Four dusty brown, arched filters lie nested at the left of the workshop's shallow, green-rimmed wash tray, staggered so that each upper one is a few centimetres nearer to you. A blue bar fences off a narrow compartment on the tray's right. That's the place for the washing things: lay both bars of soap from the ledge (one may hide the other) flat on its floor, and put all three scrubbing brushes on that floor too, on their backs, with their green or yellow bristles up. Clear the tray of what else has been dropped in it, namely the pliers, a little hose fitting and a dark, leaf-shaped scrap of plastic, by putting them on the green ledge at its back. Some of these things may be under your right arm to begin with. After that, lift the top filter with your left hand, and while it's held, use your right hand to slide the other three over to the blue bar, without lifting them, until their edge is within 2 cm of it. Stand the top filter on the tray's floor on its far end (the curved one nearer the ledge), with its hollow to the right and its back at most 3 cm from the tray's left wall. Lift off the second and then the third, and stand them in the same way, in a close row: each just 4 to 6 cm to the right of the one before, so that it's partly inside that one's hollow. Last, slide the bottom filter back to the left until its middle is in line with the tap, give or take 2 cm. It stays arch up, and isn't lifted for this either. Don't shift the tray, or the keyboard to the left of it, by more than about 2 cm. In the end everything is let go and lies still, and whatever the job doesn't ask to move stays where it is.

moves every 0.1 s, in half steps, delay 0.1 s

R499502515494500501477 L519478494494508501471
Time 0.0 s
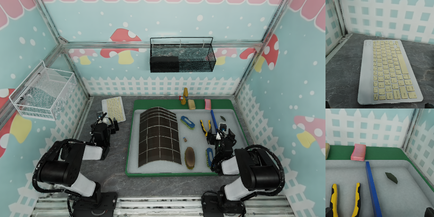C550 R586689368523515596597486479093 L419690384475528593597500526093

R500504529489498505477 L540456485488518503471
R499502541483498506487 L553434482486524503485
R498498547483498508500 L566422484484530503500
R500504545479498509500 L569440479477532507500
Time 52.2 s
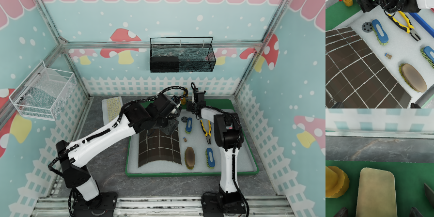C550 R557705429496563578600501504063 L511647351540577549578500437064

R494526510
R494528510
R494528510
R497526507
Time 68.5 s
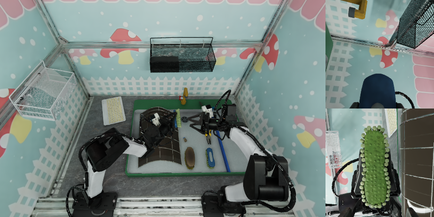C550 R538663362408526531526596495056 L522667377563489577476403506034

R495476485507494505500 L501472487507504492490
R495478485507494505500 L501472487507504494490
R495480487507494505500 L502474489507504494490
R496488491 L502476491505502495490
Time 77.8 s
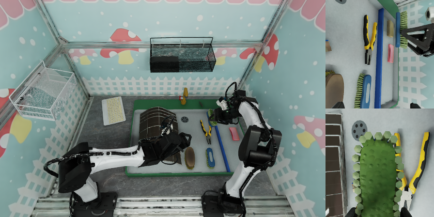C550 R577684379457586528589545500044 L532673342563552559561421504064

R604546528497498447490 L498568462497508570500
R607544532499498447490 L495564460497508570500
R605544532499498449490 L496560462497508570500
R604546535501498449490 L493558460497510570500
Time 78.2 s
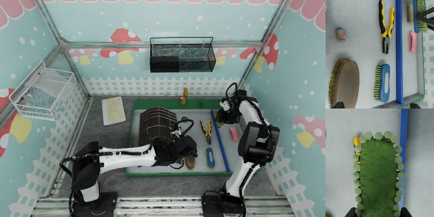C550 R589691382476594526597525500044 L537677336550568554580440502064

R586560530501498457490 L488558462499510570500
R569568524501500467490 L482556465500508567500
R550568514499500478490 L476550473501506559500
R538568506497500484490 L473544481501504551500
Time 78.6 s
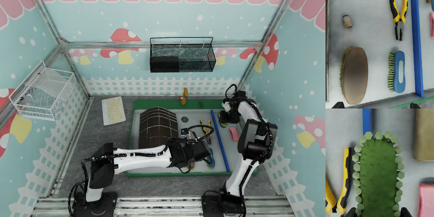C550 R598698386492596528600508501044 L541681330535579550592461498064

R530560506497500488490 L470538486502504545500
R526552505498500490490 L473534489502504538500
R523546501498500492490 L477530491503504534500
R521542502497500495490 L480530492502502530500
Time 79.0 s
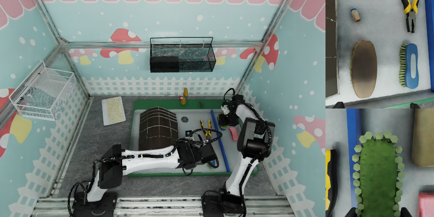C550 R600705387495596528600505501044 L540683328525584549596473496064

R520538500497500495490 L482528494504502528500
R520538500497502495490 L483526496504502526500
R520538496495502495490 L484526493504502526500
R519538494495502495490 L487524495503502524500
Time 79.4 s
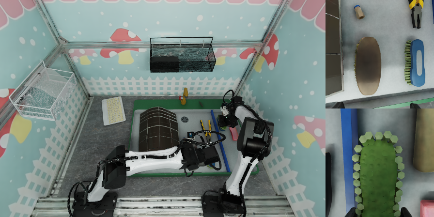C550 R600709387496596529600504502044 L540684326520585548598480495064

R519534494495502495490 L485524495503502522500
R519530494495502495490 L481524498504502520500
R520524496495502495490 L482524500504502518500
R518522496493502495490 L484522501504502518500
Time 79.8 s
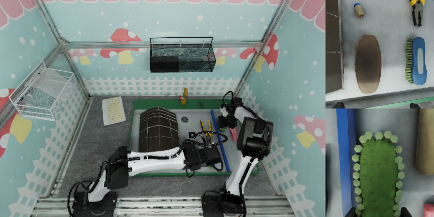C550 R600710388496596529600504502044 L541684326519586548598482495064

R517522492493502495490 L484522501504502518500
R517520492493502495490 L488520501503500514500
R515514495495502497490 L492512500502500510500
R512506497 L496502501
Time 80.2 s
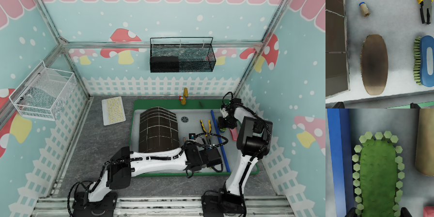C550 R601712387497596528600503501044 L539687326513586548599488494064

R508506498 L498496502
R505506497
R505506497
R503506497
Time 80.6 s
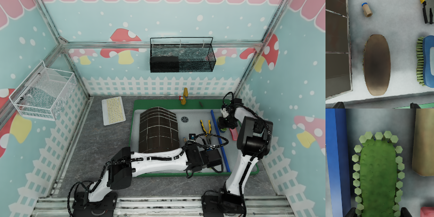C550 R602712387497596528600503501044 L539687326512586549599490494064

R503504497
R501504496
R501504496
R501504496
R501504496
R501504496
R501504496
R499504496
R499504496
R499504496498500500514 L500500500500500498508
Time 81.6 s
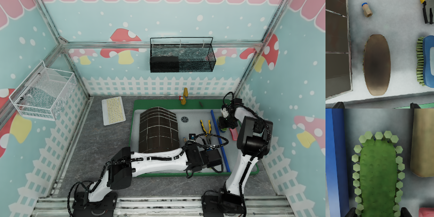C550 R602712387497596528600502501044 L539687326512586549599490494064

R499504496498500500514 L502500500500500498508
R499502496498500500511 L502500500500500498505
R493486506
R490478510508496500500
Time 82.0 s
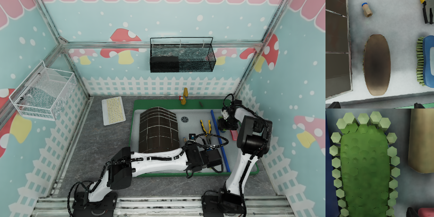C550 R604716385499597523600502500057 L539687326512586549599490494072

R490478512508496500500
R492448512508496500500 L501522514503498503500
R494420510508498500500 L504542528504496507500
R496394509508498500500 L508560539506496511500
R493378514508498500500 L511576551507494515500
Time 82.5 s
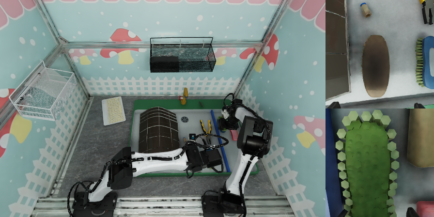C550 R604712385498597523600502500057 L539689327511586549599490494072

R490378508506498501500 L512576555509494514500
R485394499 L515558552510494510500
R484426491 L514532538510496506500
R479438488 L513524530509498502500
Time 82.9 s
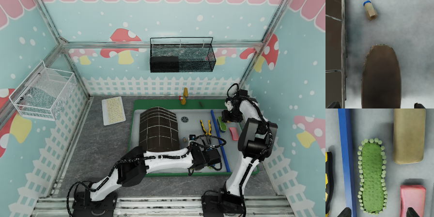C550 R604694388499596527600501500057 L541703334503586552600498498072

R479444490 L510524527506500501500
R481440496 L506528525
R484440501 L501536524
R486444501 L498540521503500505500
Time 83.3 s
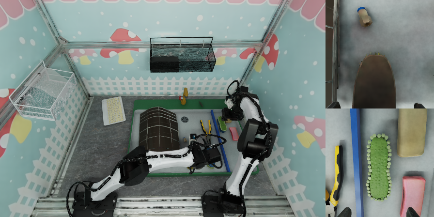C550 R602690387498597524600502501057 L542704337505585553600496498072

R488450501 L498540517504500507500
R488454501 L497536515504500507500
R490454502 L495532515503498505500
R490456502 L495530515503498505500
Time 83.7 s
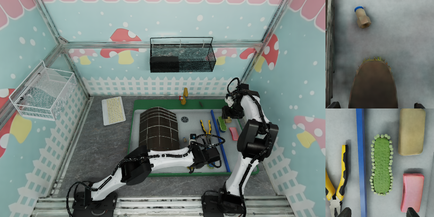C550 R601686386498597524600502501057 L543707338504584553600496498072

R490456502 L493530516503498505500
R492462502 L492528512504500507500
R493466504506500499500 L492526510502500508500
R495470503506502499500 L493522508501500506500
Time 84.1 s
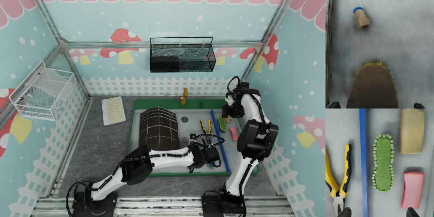C550 R600684386498597523600502501057 L543708339504584554600496498072

R495472505508502498500 L493520508501500506500
R495472505508500498500 L493518508501498506500
R497472505508500498500 L491518506501498506500
R497476507506500499500 L493516506
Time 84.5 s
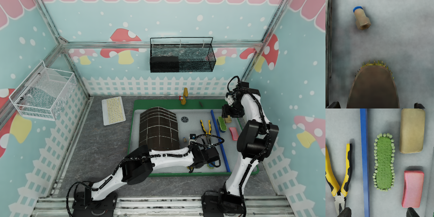C550 R600683386498597524600502501057 L543710340503584554600497498072

R499482504 L495508505
R498492502
hold
hold
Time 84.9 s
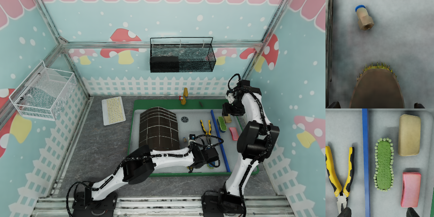C550 R599680387498596526600502501057 L542711340502584554600499498072

hold
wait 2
L500500498500500500493
L500500498500500500493
L500500498500500500486
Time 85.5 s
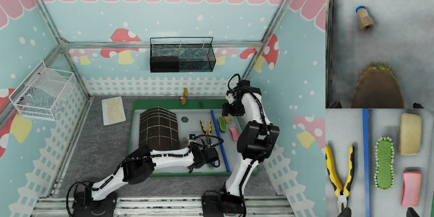C550 R599680387498597526600502501057 L542711340502584555600499498068

L500500498500500500486
L500500498500500500486
L500500498500500500486
L500500498500500500486
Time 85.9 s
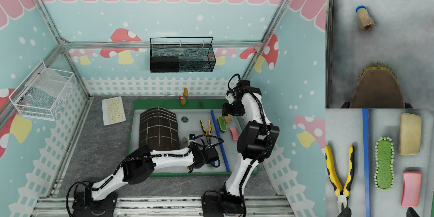C550 R599680387498597526600502501057 L542711340502584555600499498049

L500500498500500500486
L500500500500500502493
L500500500500500502493
R490498494501500506500 L499470496500500500493
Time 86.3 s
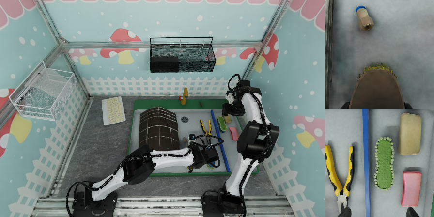C550 R599680387498597526600502501057 L542711340502584555600499498049

R481496488501500514500 L498440492
R471492480500500520500 L498412490
R459490470500500529500 L503390495502500489490
R449488462499500535500 L501382496502500479490
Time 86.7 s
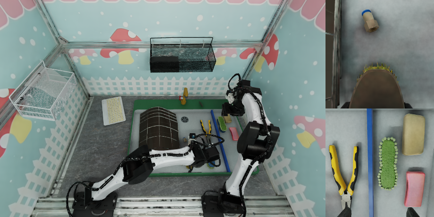C550 R597679386493596527600507501057 L541706340500584554600501499049

R442488459498500539500 L494396501501500465490
R440488460499500541500 L496400509500500451490
R440488460497500542500 L506408517499502437490
R442488457497502542500 L522412526499502429490
